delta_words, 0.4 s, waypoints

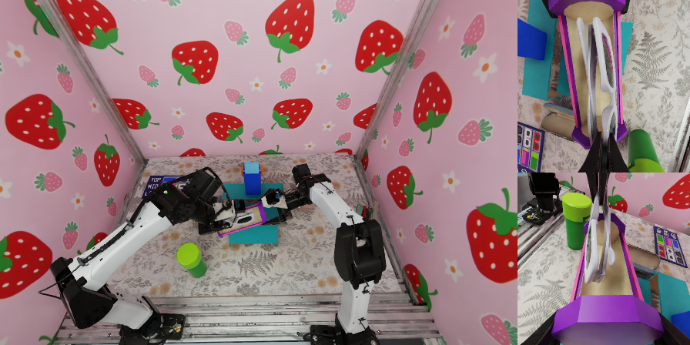R 2 704 414, -89 43 -13, -25 -23 94, 80. L -135 662 358, 31 91 26, 17 22 -96, 6. Camera 900, -2 76 65, 100 2 0

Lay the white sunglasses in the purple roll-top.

R right 0 tipaway 0 close 41 L right 4 up 12 away 6 tipaway 3 ccw 1 tipright 2 close 6
